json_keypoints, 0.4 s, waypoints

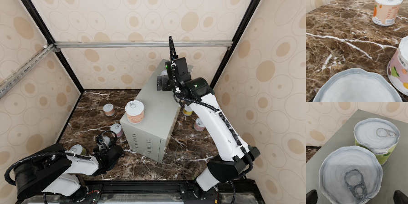R 414 -152 402, 85 4 -52, 4 -100 -1, 97. L 255 237 35, 82 40 -40, 44 -90 -1, 74. Camera -57 -59 799, 64 -1 -77, -2 -100 0
{"right": {"points": [312.1, -157.1, 464.7, 411.5, -93.8, 402.3, 416.7, -210.3, 401.3]}, "left": {"points": [156.2, 189.1, 82.8, 275.6, 195.2, 34.8, 234.8, 279.5, 35.4]}}

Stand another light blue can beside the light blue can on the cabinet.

{"right": {"points": [282.2, -163.8, 465.7, 378.7, -98.5, 400.3, 387.5, -215.8, 402.1]}, "left": {"points": [156.4, 188.9, 82.6, 272.8, 201.3, 34.9, 238.6, 272.5, 35.4]}}
